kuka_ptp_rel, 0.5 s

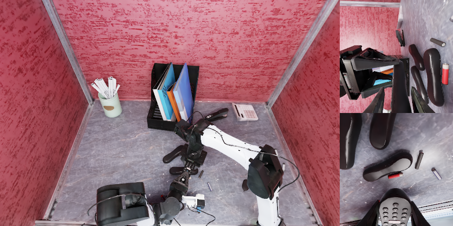R joints 44 116 100 -76 -7 69, 261 -26 113, -11 5 -99, -43 -90 0, 45. L joints -76 104 18 75 -48 82, 204 1 111, 88 -47 -12, -11 5 -99, 42. Camera -111 81 910, 65 -1 -76, -1 -100 1

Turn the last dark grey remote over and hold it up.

R: PTP_REL {A1 0.01, A2 -0.04, A3 0.08, A4 0.04, A5 -0.07, A6 -0.08}
R: GRIP(4.8)
L: PTP_REL {A1 0.00, A2 -0.29, A3 0.15, A4 -0.73, A5 0.25, A6 -0.19}
L: GRIP(0.0)
